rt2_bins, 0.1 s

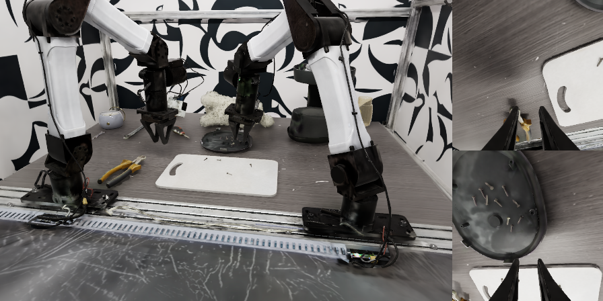R 348 -37 54, 15 12 -98, -18 -97 -15, 25. L 257 184 68, 1 -1 -100, -38 -92 0, 27. Camera -550 -138 393, 91 15 -39, 16 -99 0

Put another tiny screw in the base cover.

0 112 122 127 121 133 150 185 128 128 128 128 128 128 181
